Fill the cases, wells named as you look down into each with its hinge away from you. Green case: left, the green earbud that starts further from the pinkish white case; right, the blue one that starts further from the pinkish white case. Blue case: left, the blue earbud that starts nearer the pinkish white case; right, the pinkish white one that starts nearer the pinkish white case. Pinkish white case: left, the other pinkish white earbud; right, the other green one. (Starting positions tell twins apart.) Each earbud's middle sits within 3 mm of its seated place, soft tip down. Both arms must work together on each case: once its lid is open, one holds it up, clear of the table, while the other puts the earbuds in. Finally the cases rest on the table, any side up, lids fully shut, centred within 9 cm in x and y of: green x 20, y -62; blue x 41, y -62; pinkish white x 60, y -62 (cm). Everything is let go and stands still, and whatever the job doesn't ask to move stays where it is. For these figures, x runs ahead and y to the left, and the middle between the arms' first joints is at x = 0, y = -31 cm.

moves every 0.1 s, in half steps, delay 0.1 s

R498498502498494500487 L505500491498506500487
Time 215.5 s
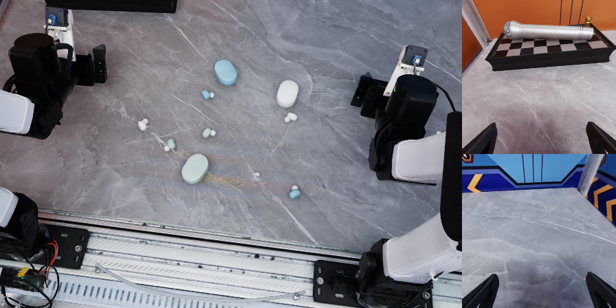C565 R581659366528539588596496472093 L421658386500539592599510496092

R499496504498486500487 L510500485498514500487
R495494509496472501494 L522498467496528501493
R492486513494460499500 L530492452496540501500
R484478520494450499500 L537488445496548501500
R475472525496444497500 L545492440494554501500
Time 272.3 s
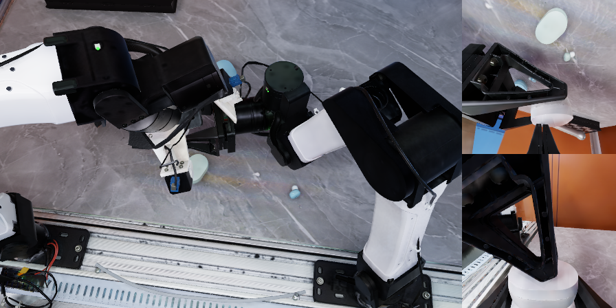C565 R475640328401501484484502599059 L479633330510588546403520485000

R502494500 L500506500
R500492500 L500504500
R500492498 L500504500
R500492500 L498504500
R502492500
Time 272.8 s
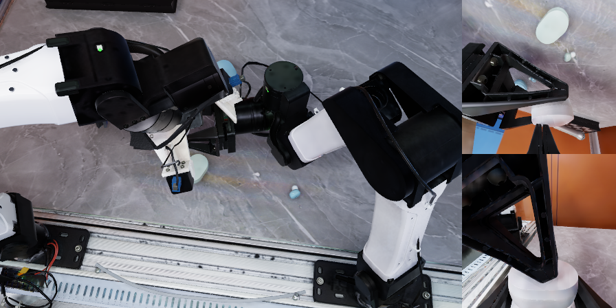C565 R476640328401501484484503599059 L479634331510588547403520484000

R500492500 L498504498
R500492498 L498504498
R500492498 L498504498
R502492500 L498504498
R502492500 L498504498
R500492498 L496492499
R500492498 L494480499
R500492498 L489454493
R502494500 L487428490
R511498521498512498490 L486420484
R519508542489522495490 L488420481
R542518577481544492490 L488444485
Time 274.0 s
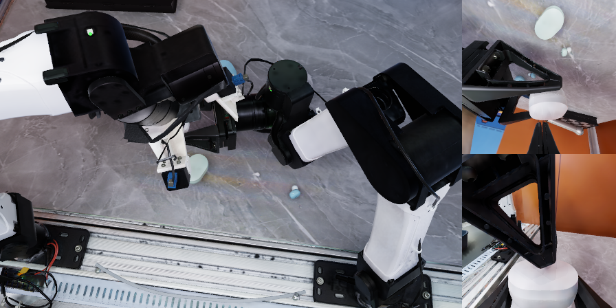C565 R476636329401499486486496599059 L478626329509588546403518484000

R560526609472564489490 L489460493
R576534625466576488490 L492470499
R583540629462582489490 L498470500501498494500
R589550626459586491490 L502470502503498492500
R592556623457588491490 L504468503503498492500
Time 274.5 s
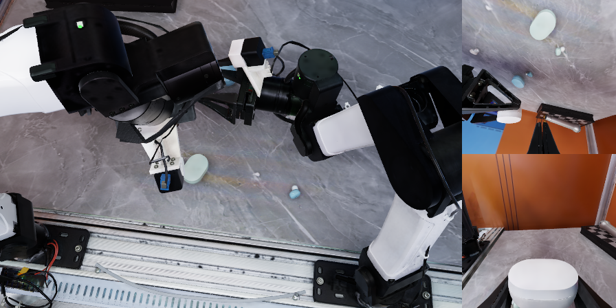C565 R490634351404500529529502596059 L477624327507589545403516484000

R598560621457588491490 L502474504503498492500
R604560622459590493490 L500482502
R610562617461590493490 L496490501
R613562615461592493490 L496492501
R617556612463592495490 L498492500
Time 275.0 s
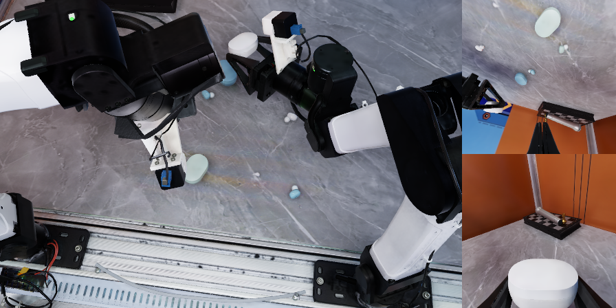C565 R507639373432510573573514566059 L477622328509589545403518483000

R621554610465592494490 L498492500
R628562603465594494490 L500494500
R631574596463594495490 L500496500
R634590588459594493490
R637598581457594493490
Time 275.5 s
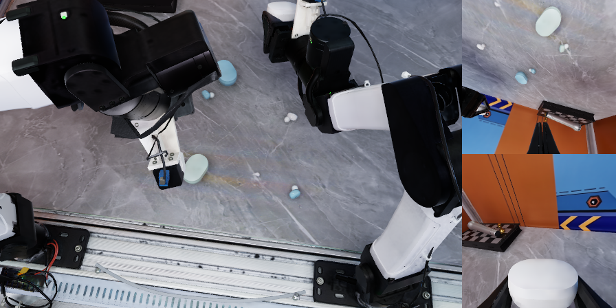C565 R527639393479519596597518518059 L477621328510588546403519483000

R640596573459594493490
R643596564459594493490
R646600554459596493490
R645602546459596493490
R643604534459594493490
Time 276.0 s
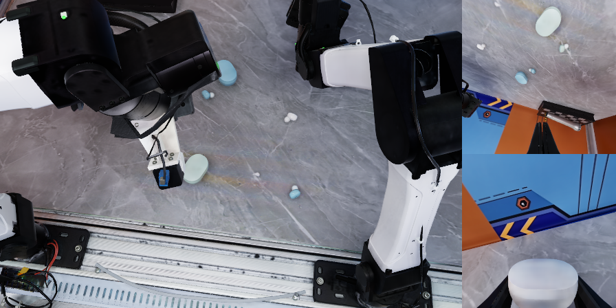C565 R550645412531531590591518463059 L477621328510588546403519483000

R642604524459592491490
R634604509459584491490
R625602498459580491490
R613602482459570491490
R599598473459564491490
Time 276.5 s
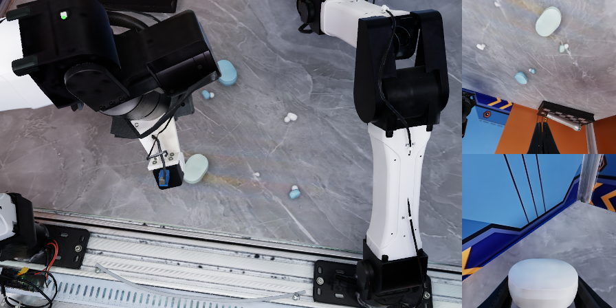C565 R573651424568539563563514423059 L477621328510588546403519483000

R580594460461550491490
R561586454463540491490
R540580449465526490490
R524568455468518490490
R515574462473512491490
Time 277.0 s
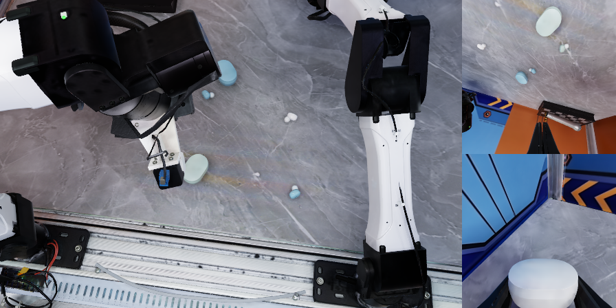C565 R582657423578544544546507411059 L477621328510588546403519483000

R514582468477510491490
R513598472479508491490
R513610472479506491490
R513604472479506491490
R511594472479506491490
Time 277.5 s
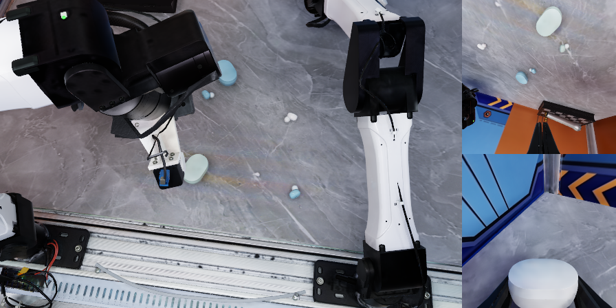C565 R582664422579544543545506411059 L477621328510588546403519483000

R511574472481506490490
R511560472481506490490
R512556470481506490490
R512556470479506491490
R512556470479506491490
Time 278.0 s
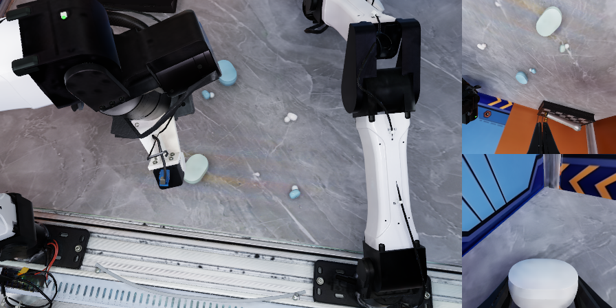C565 R582666423579544543545507411059 L477621328510588546403519483000

R512556468479506491490
R510554470479506493490
R507542475483504494490
R504520485490504497490
R503500494
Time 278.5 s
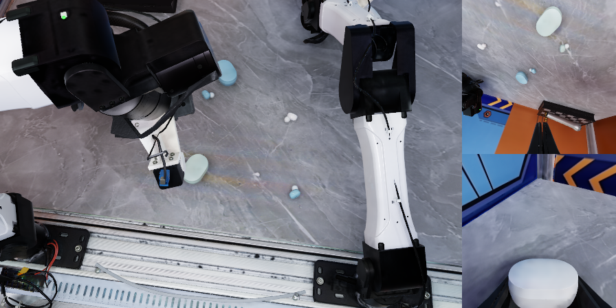C565 R584673419582544537543497410059 L477621328510588546403519483000

hold
hold
R499500504
R499500504
R497500506
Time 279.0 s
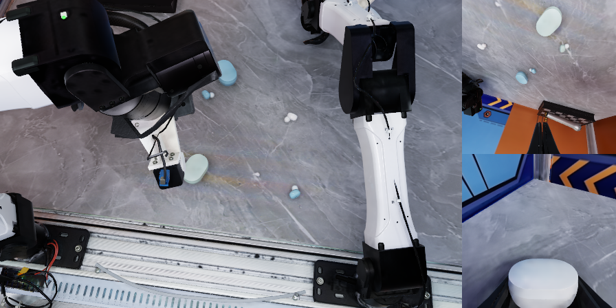C565 R584673418582544536541496409059 L477621328510588546403519483000

R497500506
R499500506
R499500504
R499500504
hold
R498500502502498502522
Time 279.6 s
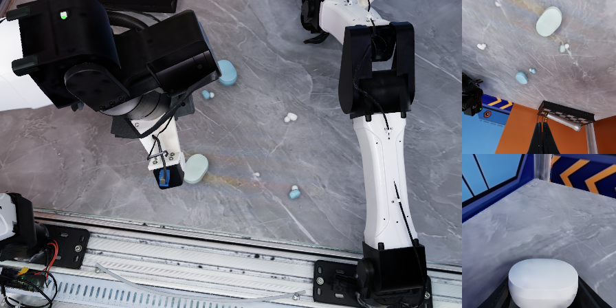C565 R584673418582545536542496409059 L477621328510588546403519483000

R498500502502498500522
R498500502500498500516
hold
R501500496
R501500496
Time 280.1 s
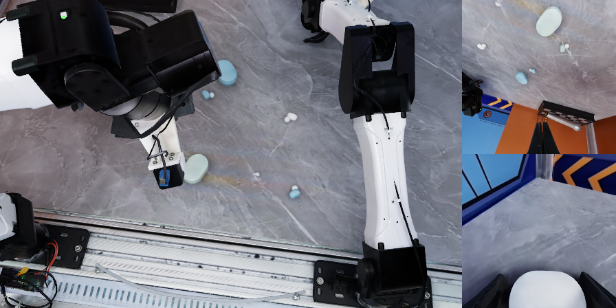C565 R584673419581545537542498409079 L477621328510588546403519483000

R493488491
R484478486
R467446478
R452414470496498501500
R431400464492484503500
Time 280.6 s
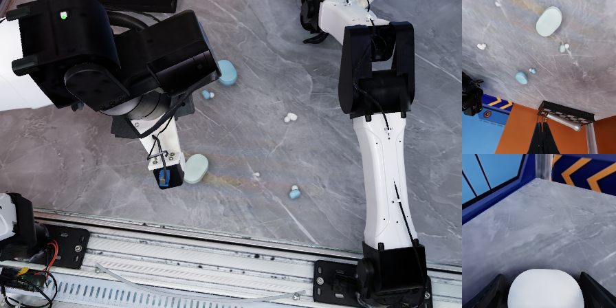C565 R582673417581546536543495410079 L477621328510588546403519483000

R419390466493472509500
R401408464488454514500
R387430468484440518500
R368454460480428519500
R353468456480420521500
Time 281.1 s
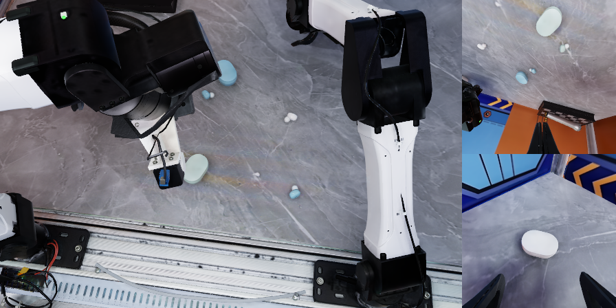C565 R564663406566557548565486426079 L477621328510588546403519483000

R346468445484416520500
R343464437486412520500
R343458425490412519500
R343458419492412517500
R345462407494412517500
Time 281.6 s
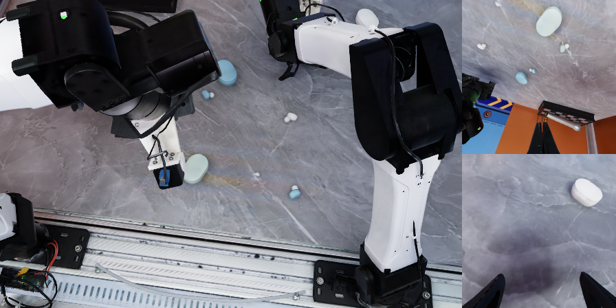C565 R537664388530573561595485472079 L477621328510588546403519483000

R348468398496412517500
R357472387498412516500
R362472382500414516500
R367472376502414516500
R369472372502414516500
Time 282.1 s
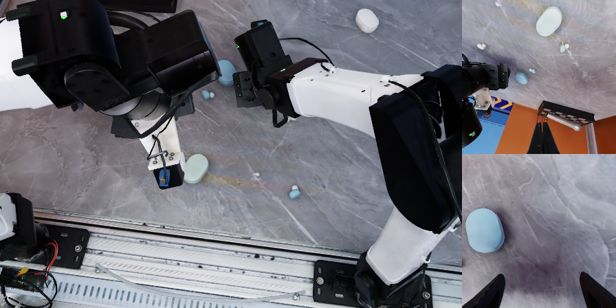C565 R513665362492580560596491526079 L477621328510588546403519483000

R376474365504414518500
R381476360504416518500
R387480357506416519500
R389480357507418521500
R405478387508432519500
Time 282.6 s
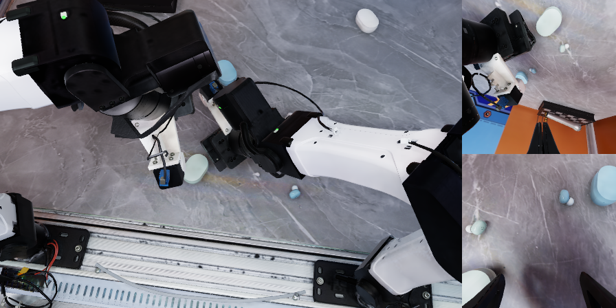C565 R494667332459580544570497572079 L477621328510588546403520483000

R418474414508446519500
R446476452506466515500
R465472478506482513500
R477470495506490513500
R479472497504494512500
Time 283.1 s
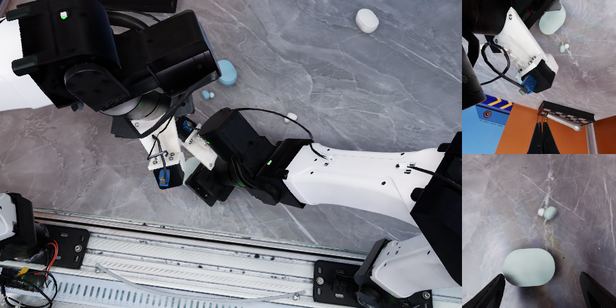C565 R486667322448578535553498584079 L477621328510588546403519483000

R481472496504494512500
R482472498504494512500
R484474498503496510500
R488480500503498508500
R492490499
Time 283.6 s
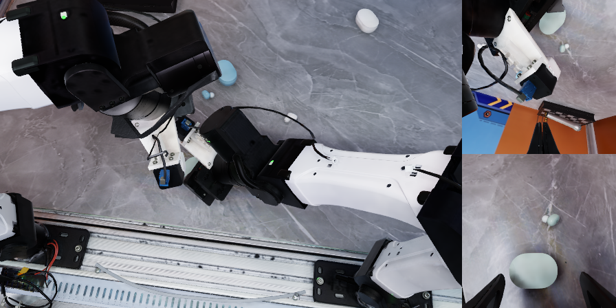C565 R484664321444575534552499586079 L477621328510588546403520483000

R496496501
hold
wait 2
R494506499500498500500
R488512498
R486518498
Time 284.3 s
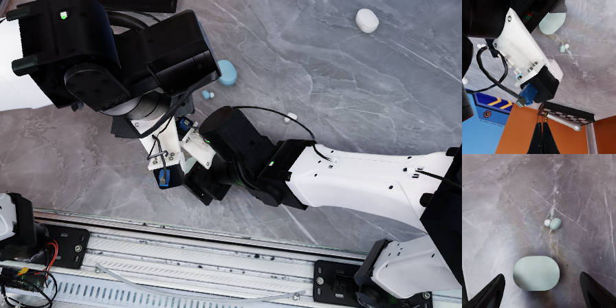C565 R483663321442574535551499586079 L477621328510588546403520483000

R486526500
R490530501
R492528501498500496500
R494524503
R497524504
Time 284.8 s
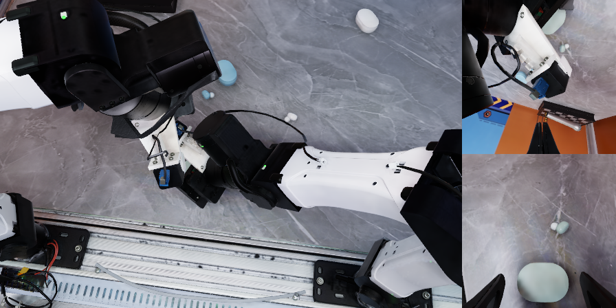C565 R480666321442574534549499587079 L477621328510588546403520483000

R497524504
R499522504
R500518502
R502516500
R502516500
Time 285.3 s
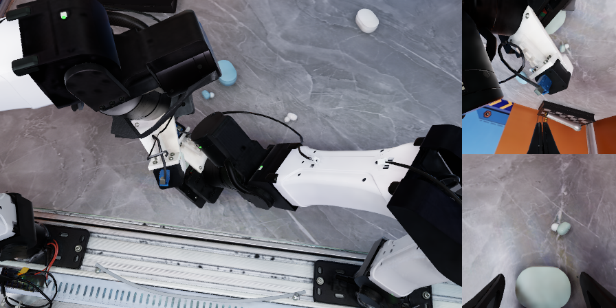C565 R480667321441574534549499587079 L477621328510588546403520483000

R504518499
R504518499
R504516499
R504510499
R502504500
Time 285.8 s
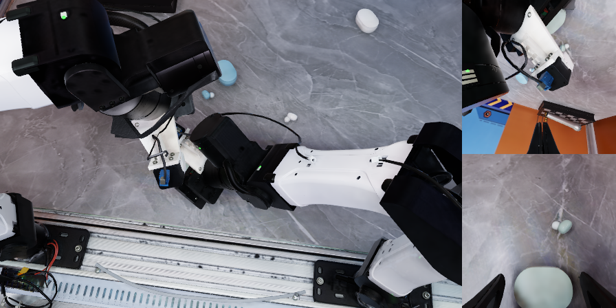C565 R480669321442575533549499587079 L477621328510588546403520483000

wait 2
R502502500
R504504499
R504504499
R504504501
R504504501
R504504501
R504504501
R504504501
R504502501
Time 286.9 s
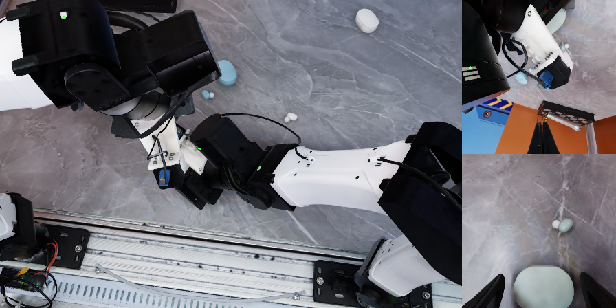C565 R480670321443575533549500587079 L477621328510588546403520483000

hold
R502500500502498500474
R500500500502498500474
R500500500502500500486
R500498500500500500494
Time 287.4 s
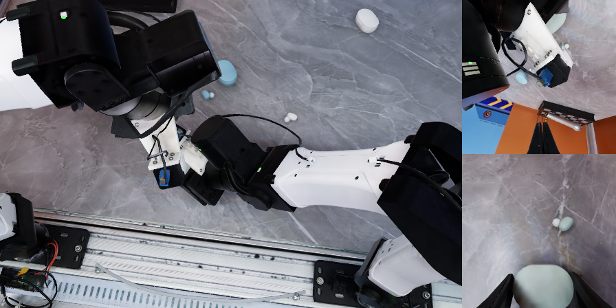C565 R480670321443575533549500587059 L477621328510588546403520483000

R500498500500500500494
R500498500500500500495
R500498500500500500505 L489506505495496493540
L479514511492490485540
L468528520482478470540
L461532527474468455540
L476532529470464441540
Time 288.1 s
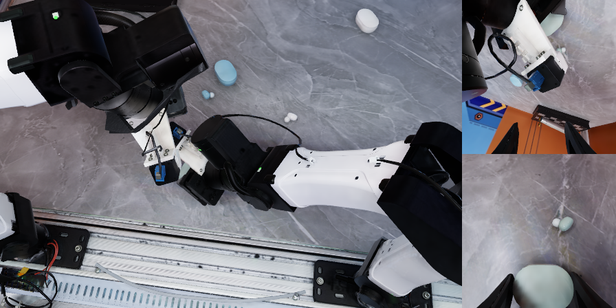C565 R480670321443575533549500587059 L471626331512591540407525472065

L494532529467464434522
L514530528465466428506
L522526531464466426500
L528518531464468424500
L530510530464470422500
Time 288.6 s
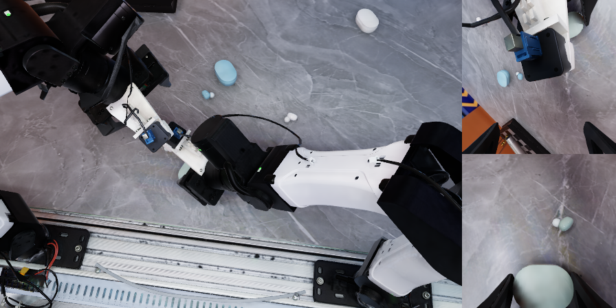C565 R480670321443575533549500587059 L466636338535590527433544440087

L532500530464474422500
L530494530464476420500
R502488500 L532486528464480420500
R504476498 L529484524463482418500
R508444503502492504500 L529480519461488418500
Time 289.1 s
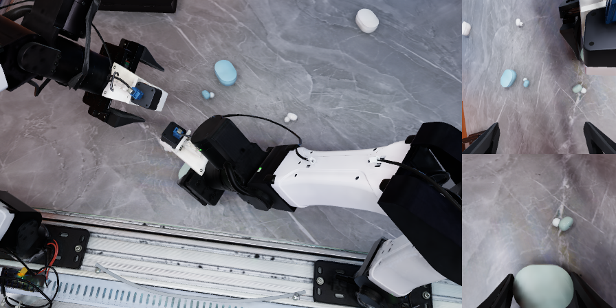C565 R481670320443576532549500587059 L466640345565574518470547417087

R511414511507486509500 L526480513459492418500
R516382530514470518500 L525474503457498419500
R519368538521456524500 L523468491459502418500
R521368538523442523500 L523464477462508424500
R520374528523432523500 L524462465467514430500
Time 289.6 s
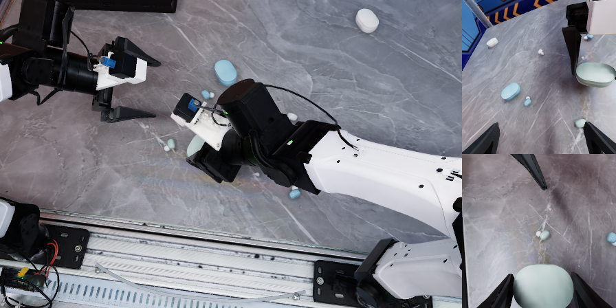C565 R487650329433567532540496592059 L467642347590543509496528404087

R509398509519436520500 L523462461474518441500
R503418496514442518500 L523466457482518450500
R495454478507456511500 L523468457487518459500
R491478475503470508500 L525472457491518465500
R489494479499480506500 L533474458494518472500
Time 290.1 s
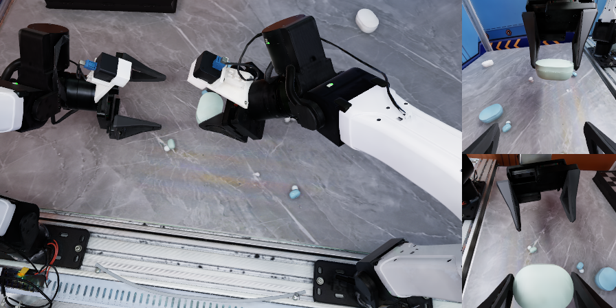C565 R490635333421558519516489598059 L471641340598518498496511401087

R490496487499488504500 L539478457497516476500
R491496491499492504500 L534478465502512482500
R493496495499494504500 L527480474504508485500
R494496497498494502500 L521478489507502489500
R496498499 L519484494507500491500
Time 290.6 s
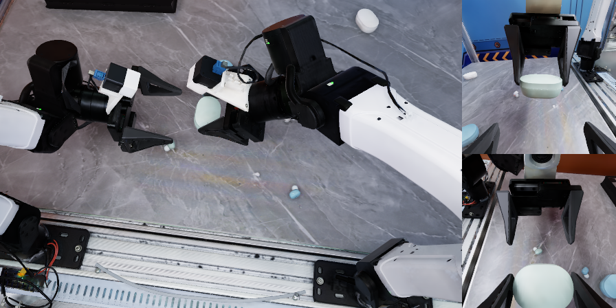C565 R489635331419557515511490599059 L478640333599509489489507401087

R496496501 L531492494505498495500
R498494502 L544498494505498495500
R498494502 L546498496506496497500
R500496502 L539494505505494495500
L524484513509492495500
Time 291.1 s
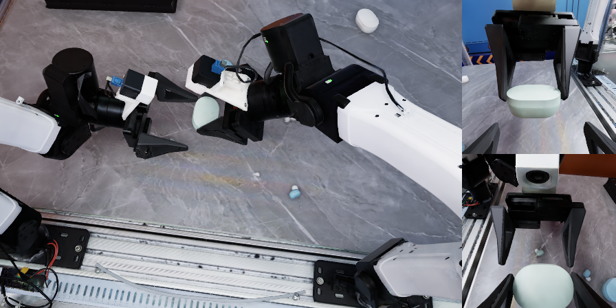C565 R488635331419557514510490599059 L485642331599509487487506401087

L514482514509494495500
L507482511509494495500
L505484507507496495500
L505484505507498495500
L504484503507498495500
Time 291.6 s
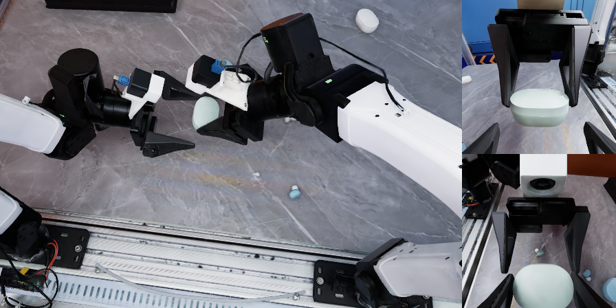C565 R489635331419557514510490599059 L486641332599508490489506401087

L504486501507498495500
L502490502505500495500
L500492502
hold
hold
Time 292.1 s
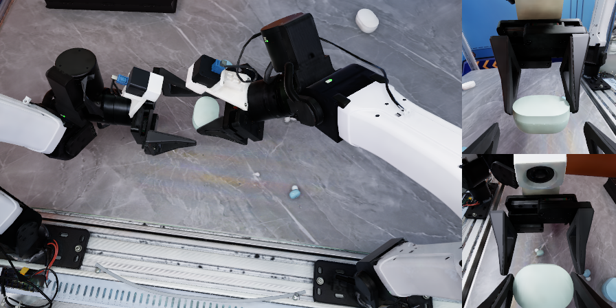C565 R489635331419557514510490599059 L487639332599506490490510401087

hold
L500504500
L500504500
L500504498
hold
hold
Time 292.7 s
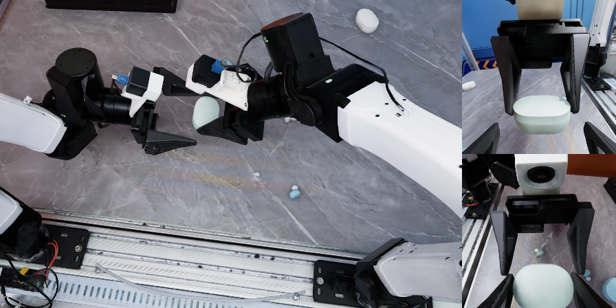C565 R489635331419557514510490599059 L487639332599506490490510401087

hold
L504502498
L508502497
L516502498
L524500497500502498500
L518498502
L515498504
L513496504
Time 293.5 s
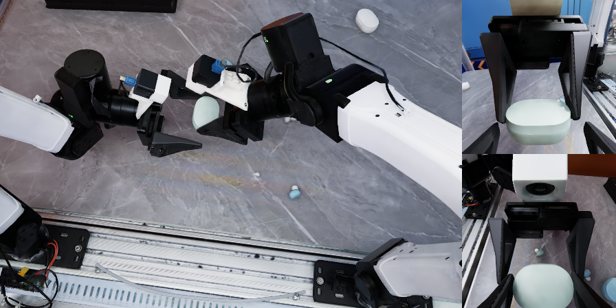C565 R489635331419557514510490599059 L489640332599506488487509401087

L511496505
L507498505
L503498506
L503498506
L503498506
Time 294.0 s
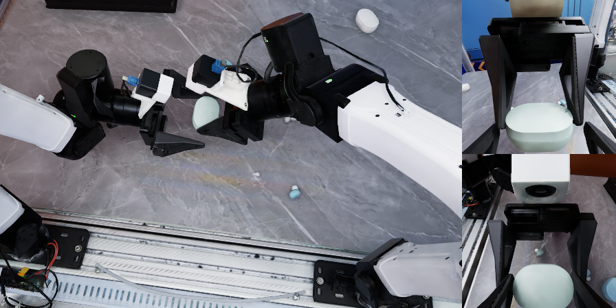C565 R489635331419557514510490599059 L490640331599505488487509401087

L503498506
L502498504
hold
L502500500500500500460
L502498500500502500460
L500498500500502500477
